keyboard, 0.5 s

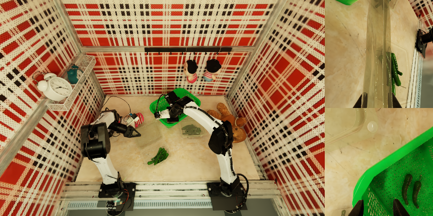R 43 735 512, -29 93 22, -15 -27 95, 37. L -151 762 409, 85 52 -8, 36 -68 -63, 27. Camera 880, 0 77 64, 100 -1 0

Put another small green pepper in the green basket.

R> a39 f25 s131 k10 q14 l4 L> x1
